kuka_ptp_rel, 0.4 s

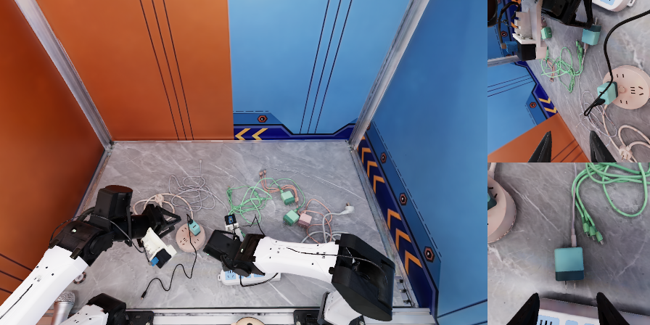R joints 66 89 53 -35 22 47, 190 -34 76, 47 12 -87, 26 -97 1, 57. L joints -20 52 49 -43 28 119, 217 138 215, 42 -65 -64, -29 57 -77, 37. Camera -124 -61 875, 65 0 -76, 0 -100 0

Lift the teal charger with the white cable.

R: PTP_REL {A1 -2.66, A2 2.63, A3 -4.13, A4 8.82, A5 -2.20, A6 -6.05}
R: GRIP(57.4)
L: PTP_REL {A1 0.00, A2 0.00, A3 -0.01, A4 0.00, A5 0.00, A6 -0.11}
L: GRIP(38.0)
